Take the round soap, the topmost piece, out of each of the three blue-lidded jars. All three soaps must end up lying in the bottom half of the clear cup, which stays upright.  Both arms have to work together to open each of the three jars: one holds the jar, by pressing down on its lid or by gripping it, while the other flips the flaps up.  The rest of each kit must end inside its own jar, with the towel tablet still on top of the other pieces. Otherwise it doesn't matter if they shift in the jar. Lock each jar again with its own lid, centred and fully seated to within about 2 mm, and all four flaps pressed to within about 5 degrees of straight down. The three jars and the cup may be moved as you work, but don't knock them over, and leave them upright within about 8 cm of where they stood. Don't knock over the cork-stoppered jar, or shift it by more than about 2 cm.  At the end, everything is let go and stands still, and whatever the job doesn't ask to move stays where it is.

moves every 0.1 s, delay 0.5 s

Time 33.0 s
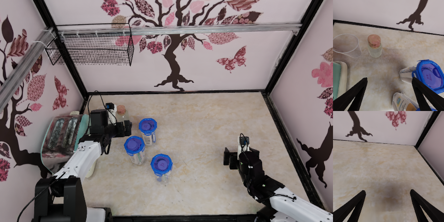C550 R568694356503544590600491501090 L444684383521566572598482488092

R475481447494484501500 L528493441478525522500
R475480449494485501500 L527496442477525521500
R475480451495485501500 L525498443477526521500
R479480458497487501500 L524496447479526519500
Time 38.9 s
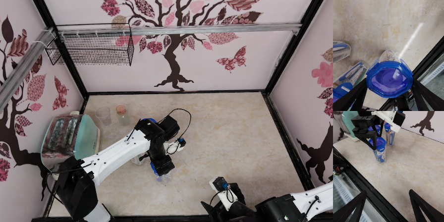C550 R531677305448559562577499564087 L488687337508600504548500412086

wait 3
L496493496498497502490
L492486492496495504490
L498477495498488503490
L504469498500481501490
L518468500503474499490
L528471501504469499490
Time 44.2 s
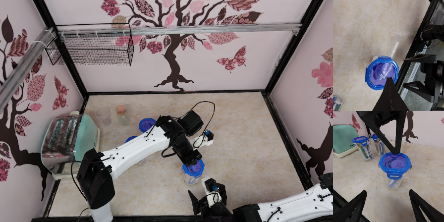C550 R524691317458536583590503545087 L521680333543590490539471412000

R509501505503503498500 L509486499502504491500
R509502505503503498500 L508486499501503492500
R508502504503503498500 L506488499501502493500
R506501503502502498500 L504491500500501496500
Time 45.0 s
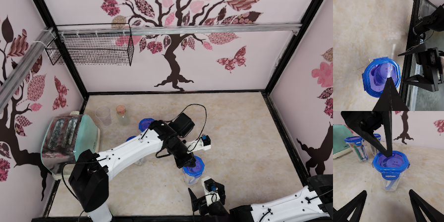C550 R525694319462533587592501540087 L521682332553584485519471406000

hold
hold
hold
hold
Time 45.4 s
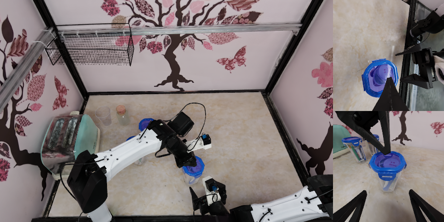C550 R526694320464532588592500538087 L522680332555582484517470406000

L499502500
L499503500
R492498504500498502500 L502504501500500500500
R484496509499496503500 L505505503
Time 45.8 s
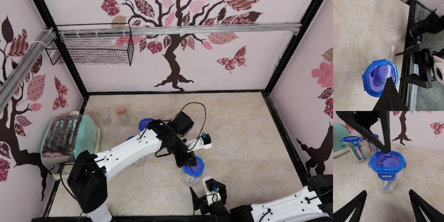C550 R526694320464532588592499538087 L522680332556582484517470406000

R482496514499496503500 L505507503
R480497514499495503500 L506509504501500499500
R480499513499495503500 L505511503
R481500513499495503500 L504513502
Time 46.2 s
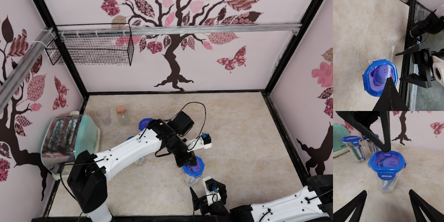C550 R526695320464532588592498538087 L522680332556582484517470406000

R484501514499497502500 L502516500
R489502515499499501500 L500518499
R490501509 L496519498
R490498503499497502500 L493521496498499502500
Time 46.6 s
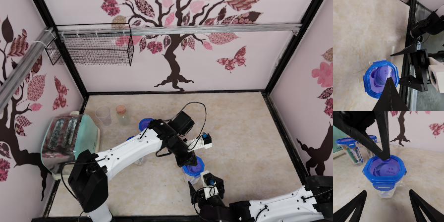C550 R525694326466531589593498536087 L522680333556581485517471406000

R490497500499496503500 L494516497
R490497499499497503500 L496511498
R490497499499497503500 L495511498
R491497499498497503500 L495511498
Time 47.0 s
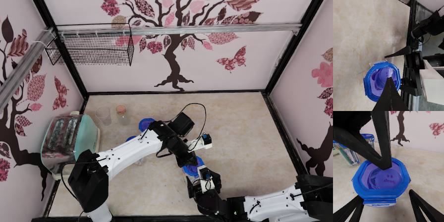C550 R524696332468532589594496535087 L523682333557581486517471406000

R492497499499497503500 L495511497
R493496499499498503500 L495511497
R494496500 L495511498499499503500
R496497500 L495510498499499504500
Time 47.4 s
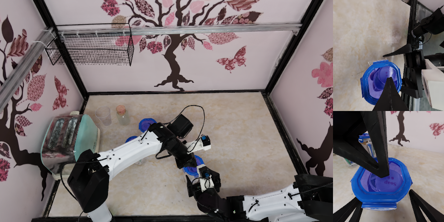C550 R523696332468532589594496535087 L522684333557580485517470406000

R498498500 L495510498498500504500
L495510498498500504500
L495510497498500504500
L495509498498499504500
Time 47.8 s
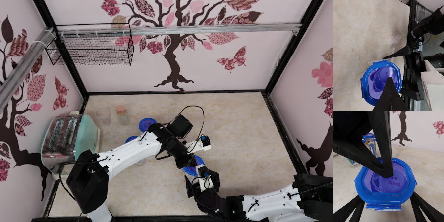C550 R522696332466532588593498537087 L523684333558580485516471406000

L496509498498500503500
L496509498498500503500
L496509498498500503500
L496509498499500504500
L496508498499500504500
L496508498499500504500
L496508498499500504500
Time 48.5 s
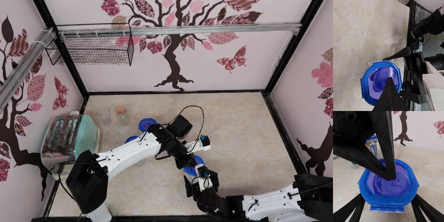C550 R521696332465532588593499537087 L523684333559579485516471406000

L496509498499500504500
L496509498499500504500
R501500500500500500485 L496508498499500504500
R501500500500500500485 L496509498499500504500
R501500500500500500491 L496508498499500504500
L496508498499500504500
L496508498499500504500
L496509498499500504500
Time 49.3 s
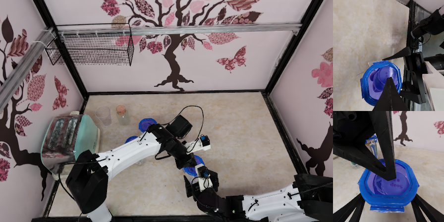C550 R521696332465532588593499537084 L523684333559579485516470406000

R502502500500500498500 L496509498499500504500
R504503500500501497500 L496509498499500504500
R506503501500502496500 L496509498499500504500
R507501501500503495500 L496509498499500504500
R502490502500503499500 L496508498499500504500
R497480503501504503500 L496509498499500504500
R498482503501503504500 L496509498499500504500
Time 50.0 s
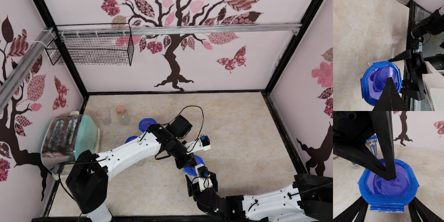C550 R521696332465532588593499537072 L523684333559579485516470406000

R500489503501503503500 L496509498499500504500
R500494501501502502500 L496509498499500504500
R500495501 L496509498499500504500
R500495501501502502500 L496509498499500504500
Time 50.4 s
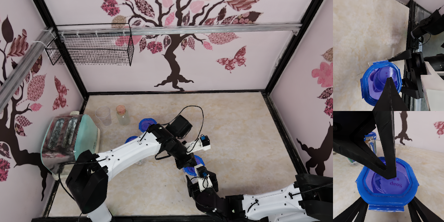C550 R522696332467534588593496537072 L523684333559579485516470406000

R500495502501502502500 L496509498499499504500
R500496501 L496509498499499504500
R500497501 L496509498499500504500
L495509499499500504500
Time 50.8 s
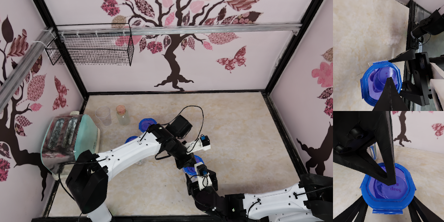C550 R521693332467533588593497536072 L523684333559579485516470406000

L495509499499500504500
L496509498499500504500
L496509498499500504500
L496509498499500504500
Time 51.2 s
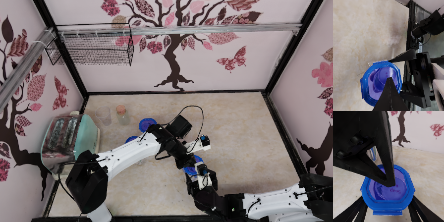C550 R521692333468532589594498534072 L523684333560579485516471406000

R500501500 L496509498499500504500
R500503500 L496509498499500504500
R500502500 L496509498499500504500
R500502500 L496509498499500504500
R500502500500500501521 L496509498499500504500
R500502500500500501521 L496509498499500504500
R500503500500500500513 L495509498498500505500
R501504500 L495509498498499505500
R502504500 L495508498498499505500
R502504500 L495508498498499505500
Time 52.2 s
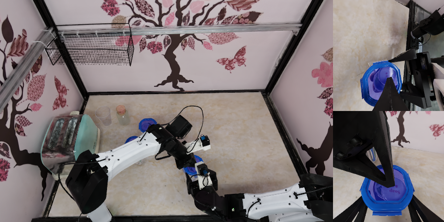C550 R521692333468532589594498534075 L523684333560579485516471406000

R502503500 L494508499498499505500
R502503500 L494508499498499505500
R502503499 L494508499498499505500
R502503500 L495508498498499505500
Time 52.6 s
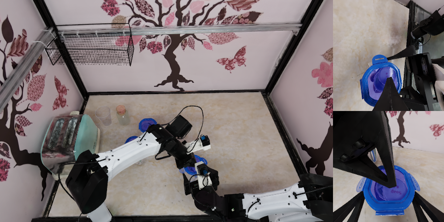C550 R521692333468531589594499534091 L523684333560579486516471406000

R501502500 L495508498498499505500
L495508499498499504500
L494508499498499504500
L494508499498499505500
L495508498498499505500
L495508498498499505500
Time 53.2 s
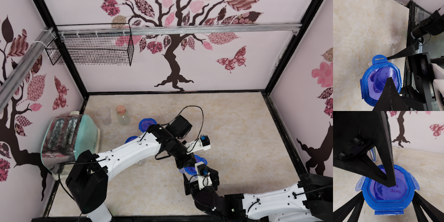C550 R521692333468532589594499534091 L523684333560579486516471406000

L495508498498499505500
L494508499498499504500
L494508499498499504500
R500504500500500501500 L494508499498499505500
R500507500 L495508498498500505500
R506511500499502500500 L495508498498500505500
R510511500499504499500 L495508498498499505500
R520510494500507498500 L492510496497499506500
R530512487500510495500 L489511493496499508500
R530514471497503491500 L490503494496499508500
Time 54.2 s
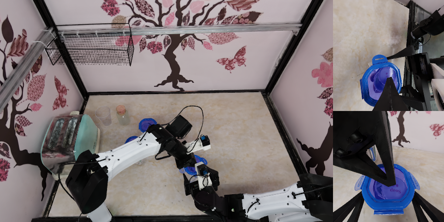C550 R521693333469532589594498534091 L523684333560579486516471406000

R528513459495497488500 L492496495496499508500
R521498460487495492500 L503483504501500502500
R516484466479496497500 L516471513507501494500
R510471471470498501477 L509462515514501485514
